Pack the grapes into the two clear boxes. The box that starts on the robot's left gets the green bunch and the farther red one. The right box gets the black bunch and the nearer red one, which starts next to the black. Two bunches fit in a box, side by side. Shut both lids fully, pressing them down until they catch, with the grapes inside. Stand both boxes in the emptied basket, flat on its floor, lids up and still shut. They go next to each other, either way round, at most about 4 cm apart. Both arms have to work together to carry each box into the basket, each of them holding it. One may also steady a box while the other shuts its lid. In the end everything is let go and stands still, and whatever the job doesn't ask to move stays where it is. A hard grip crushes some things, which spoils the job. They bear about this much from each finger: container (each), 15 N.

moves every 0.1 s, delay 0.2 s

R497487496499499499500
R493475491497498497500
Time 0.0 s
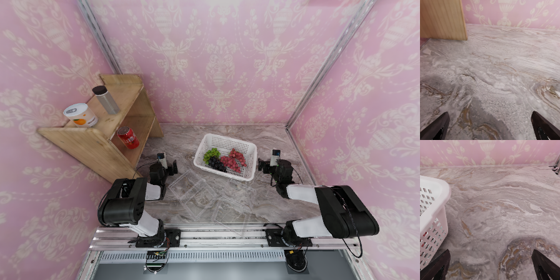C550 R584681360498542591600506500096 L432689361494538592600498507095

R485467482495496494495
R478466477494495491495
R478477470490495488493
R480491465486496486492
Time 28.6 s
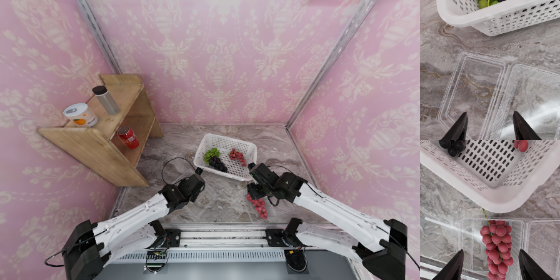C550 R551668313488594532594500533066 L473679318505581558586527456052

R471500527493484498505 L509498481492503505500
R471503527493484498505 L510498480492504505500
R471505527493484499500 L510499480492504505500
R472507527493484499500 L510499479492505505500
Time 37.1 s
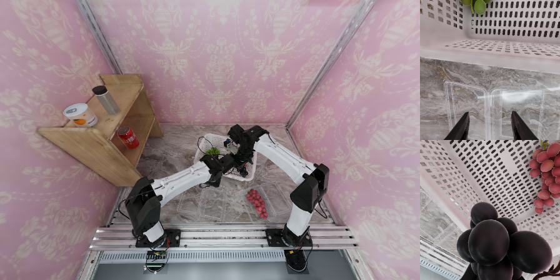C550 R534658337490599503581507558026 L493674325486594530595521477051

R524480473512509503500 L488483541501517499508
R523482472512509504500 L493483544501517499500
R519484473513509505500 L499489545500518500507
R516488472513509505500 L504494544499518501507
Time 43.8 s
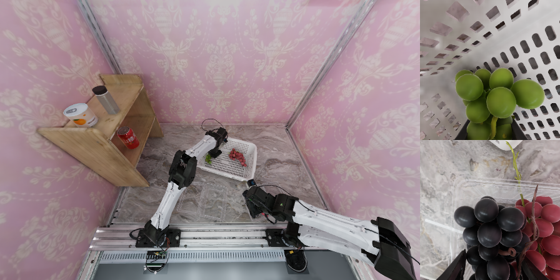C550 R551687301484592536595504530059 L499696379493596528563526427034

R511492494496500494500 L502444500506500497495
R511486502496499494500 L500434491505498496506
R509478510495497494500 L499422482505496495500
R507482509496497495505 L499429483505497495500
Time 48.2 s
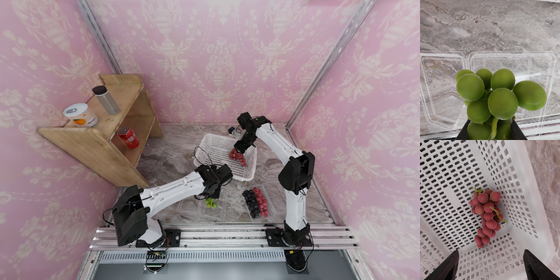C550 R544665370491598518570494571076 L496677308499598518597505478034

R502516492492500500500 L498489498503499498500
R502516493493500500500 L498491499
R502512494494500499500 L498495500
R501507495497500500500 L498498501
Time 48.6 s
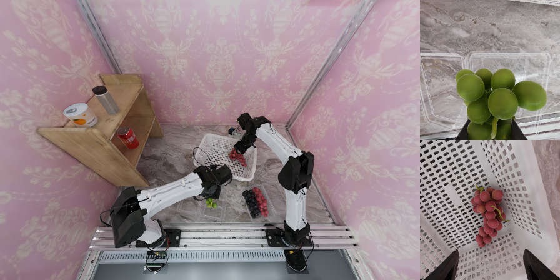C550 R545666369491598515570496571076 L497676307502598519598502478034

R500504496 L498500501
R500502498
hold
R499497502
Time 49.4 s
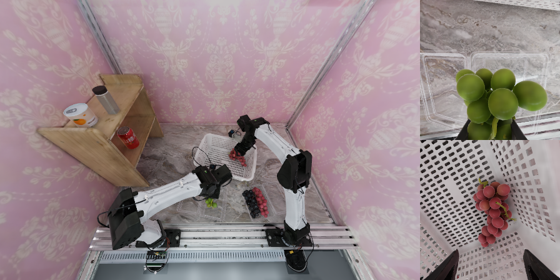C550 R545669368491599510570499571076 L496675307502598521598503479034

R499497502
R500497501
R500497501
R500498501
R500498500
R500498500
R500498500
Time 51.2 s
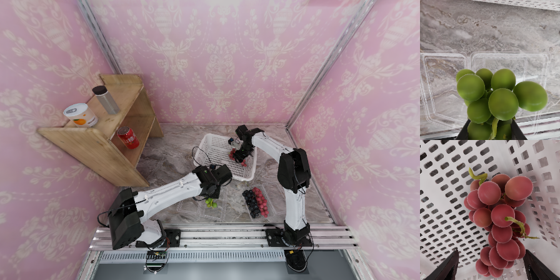C550 R546687366492599508574500568076 L496675307502598521598503479034

R498535507501502499495
R500526504499502498495
R501517502499502498492
R500515500498502498493
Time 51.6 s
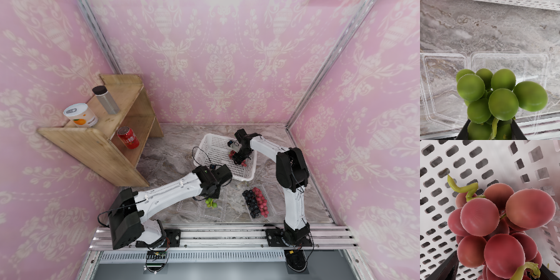C550 R545695368491599512575499567073 L496675307502598521598503479034

R500515499498502498495
R501515498497502498500
R502514498497501498500
R502514499498501498500
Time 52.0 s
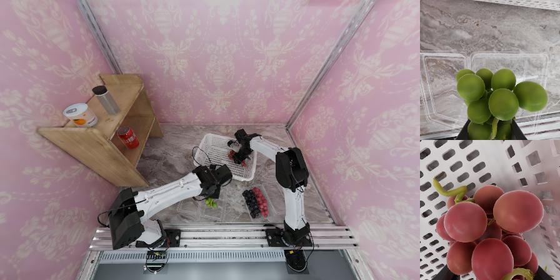C550 R545695369491599513575498566065 L496675307502598521598503479033

R502514498
R502514499498501498495
R502514499498501498495
R503514499498501498492 L504510497497504500500
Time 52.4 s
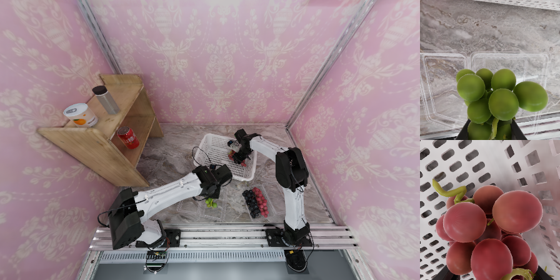C550 R545695369491599513575499566064 L496675307502598521598503479033

R503514499498500497492 L508519494495508501500
R504514500498500497492 L509533493495509501500
R504513500499500497492 L507543493495508500500
R505513500499500497492 L504539494496506500500
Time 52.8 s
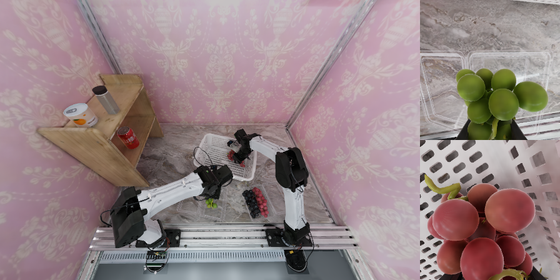C550 R544695369490599512576500566054 L497677307501598519597504476033

R505513501499500497492 L503536497498504499500
R506512501499501496492 L505534500500503497500
R507510501499501496492 L504533499500502497500
R507508501499501496492 L503531499
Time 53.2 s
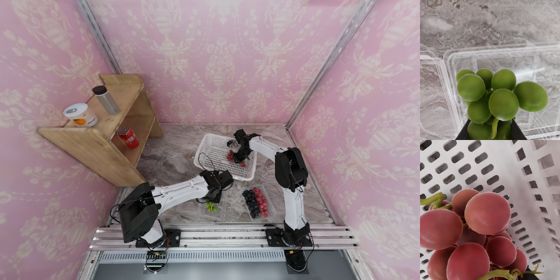C550 R543695368489599511575501566044 L498688306500599515596505471033

R508494500499501496492 L504521499500501498514
R508480500499501496492 L504512499
R508465500499501496492 L503506498500501498509
R507451499500500497492 L500505497
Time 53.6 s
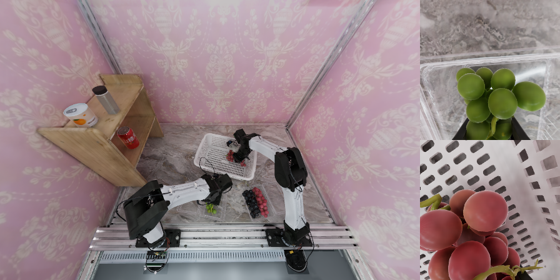C550 R543695369490599511575500566034 L499696306501599516595504470046

R504439498500500499492 L500504497
R504449495500500500492 L499504496
R502448489499501501492 L500501496499500500508
R501446482498503501492 L500499497499500500508
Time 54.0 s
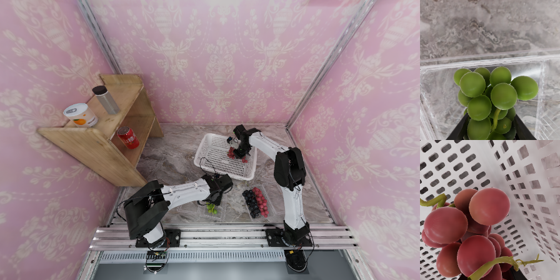C550 R544686371493599512576497565028 L499696306502599516595503470046

R498436481500504502492 L500496497499500500505
R491435474501508502492 L500491498499500500506
R487440463501510502495 L499487498499500500506
R482440454501512502506 L498484497
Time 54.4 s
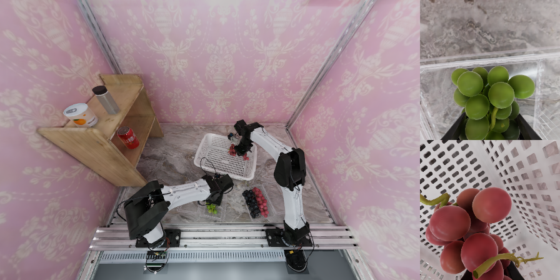C550 R544678370495599509579498562025 L500695306502599516595503469057

R487446464503510503500 L497487497
R490450464503512504500 L496480497
R491455461503515503500 L496472497499500498500
R489457455502517503500 L496465497
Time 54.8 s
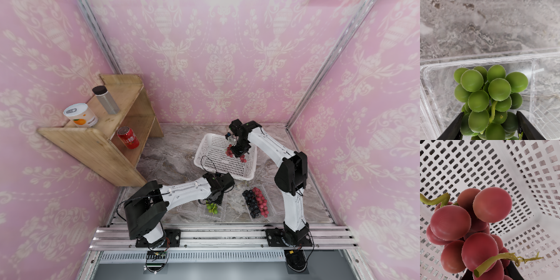C550 R537670361496600509583498556024 L500693306501599516595504469059

R491459463503513503500 L496472497
R489460462503513504500 L486479497497499495506
R490462460503515503500 L475484497495499491506
R489463454502518503500 L468483498494498488500
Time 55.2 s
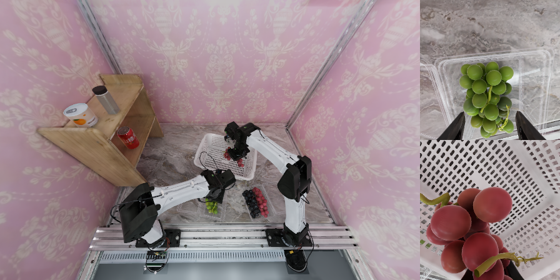C550 R532665352498600509589498545024 L501684306504599517595502469061

R493465462503514503500 L475488497495500490500
R492466461503514504500 L479495495495501489505
R493467460503516504500 L477502494494502488505
R491467455504519504500 L471504495493501485500
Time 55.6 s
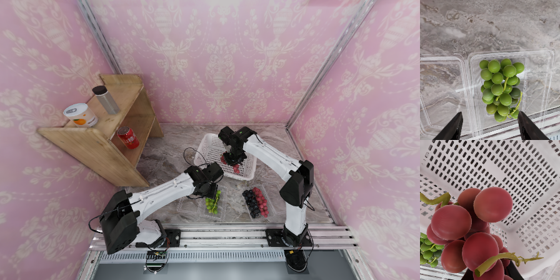C550 R526662341499600509595498533024 L493679308514598514596491473067

R494469463504514504500 L481499498496502486500
R494471462504515504500 L486497498497503484506
R495475462504517504500 L485497498497504483506
R493477457504519504500 L478498499496503481500
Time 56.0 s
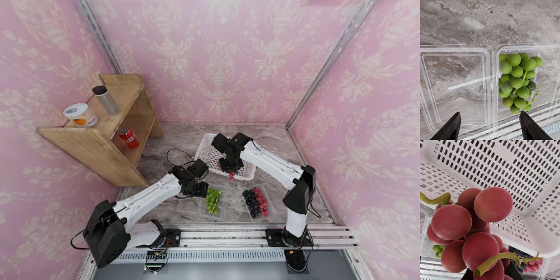C550 R521660332500599510598498521024 L485679308522597510595481477070

R490484454504519505500 L476497499496503480505
R490489457504519505500 L478497496495505479505
R492495462504520505500 L479498493495505479500
R496490477505516506500 L489498490496506484500
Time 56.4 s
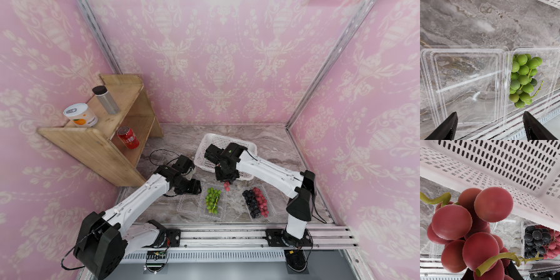C550 R516662320503599511600496507024 L476679310536593507592465482077

R495492479505514506500 L490501489496507483500
R495493482505513506500 L491504489496507483500
R495495481504512505500 L486507491495504483500
R495494481504510505500 L489507490495504485500
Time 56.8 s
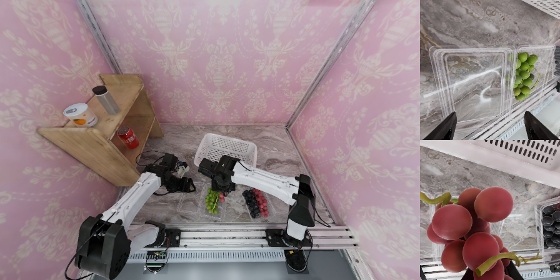C550 R512668311506599511600495493024 L469678312549587505586452482078

R497491486504508505500 L495503490497505487500
R499491489503507504500 L498502490498504488500
R500490491503506504500 L499502490498503489500
R500490491503505503500 L499502491497502489500
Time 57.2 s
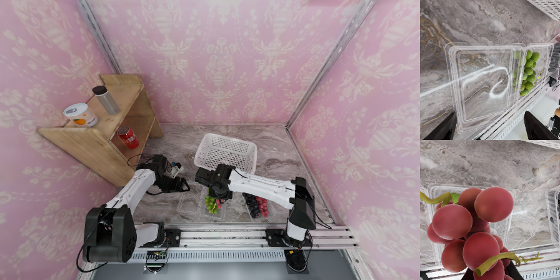C550 R510672306506599511599496484024 L464680312557582501581444484078

R501490491503504502500 L499503491497502490500
R502490492502503502500 L500503491497502490500
R503492493502503502500 L500501492497501491500
R503493493502503501500 L500501492497501491500
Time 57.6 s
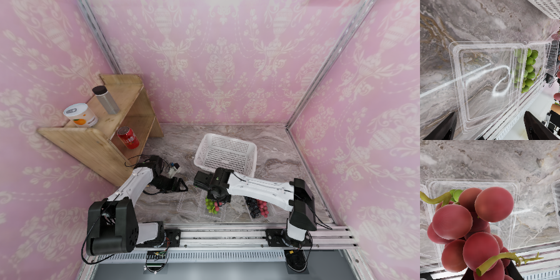C550 R508674304505599512598498479024 L461682312561579500578439483078

R503491493 L501500492497500492500
R503489495 L503498492498500493500
R505489497 L505497493499500493500
R506489498 L506497493498500494500
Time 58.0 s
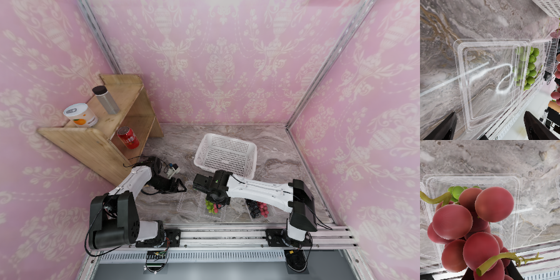C550 R507675302504599512597499477024 L460683312564577498576437483078

R507489498 L505497493498499494500
R506489498 L505497493498499494500
R506489498 L504498494498499495500
R504489498 L504499495498499496500
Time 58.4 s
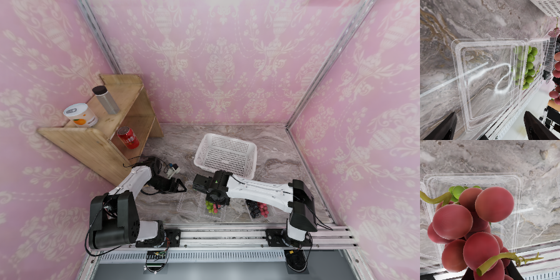C550 R507675302504599513597499476024 L460682311565576498575436483078

R504489499 L502499497
R504490499 L501500498
R502493500
R501497500
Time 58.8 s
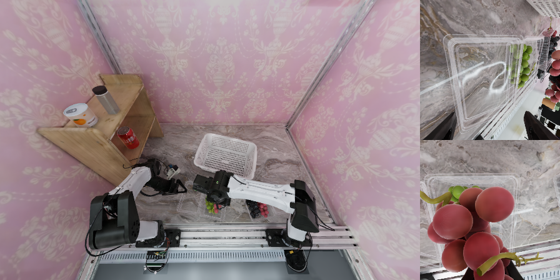C550 R508673302504599514597500476024 L461682310568573497572432485078

hold
hold
hold
hold
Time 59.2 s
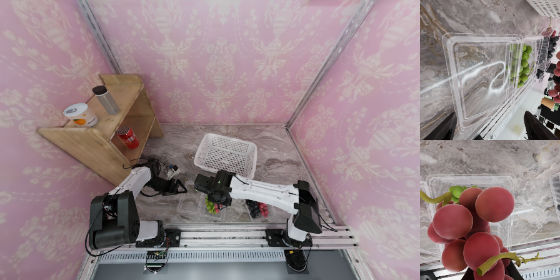C550 R509672301504599514597500476024 L461682310569573497572432485078

hold
R497513501
R496525503
R496540503
R495548503
R493540504500499501500
R491538504
R490535504
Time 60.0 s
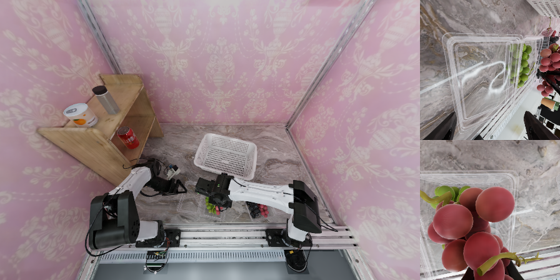C550 R510683301506599514597498476024 L461682310569573497572432485078

R493535503
R495536503
R495528502499499500514
R495524500498499499513
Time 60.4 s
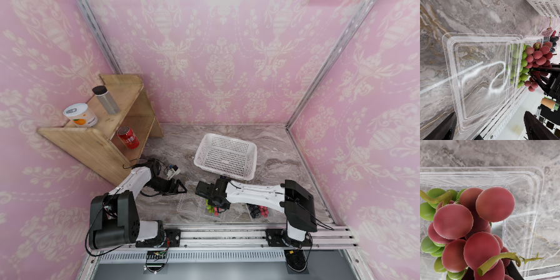C550 R509688302503599515597500476024 L461682310569573497572432485078

R494521500498499498518
R494518500498499498510
R493513501498499498514
R492509501498499498509
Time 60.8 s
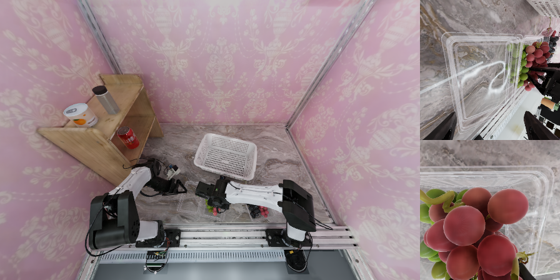C550 R508690302503599516597501476043 L461682310569573497572432485078

R493502501498499498510
R495495500498499498506
R496483499
R498473499
